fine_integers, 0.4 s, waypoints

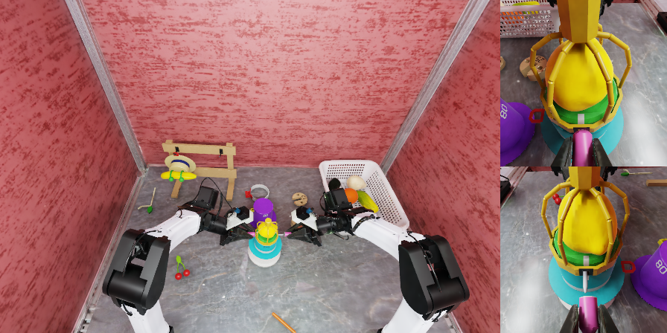R 322 -72 135, 1 88 -47, 100 -1 0, 13. L 320 68 132, 0 -88 -47, -100 0 0, 14. Camera -97 72 888, 69 0 -72, 1 -100 2
32222,-7212,13501,-15658,-15599,-9404,1331,32039,6790,13245,15571,-15621,9323,1425

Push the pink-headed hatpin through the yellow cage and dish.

32154,-7153,13261,-15727,-15627,-9340,0,32029,6806,13252,15570,-15624,9341,0
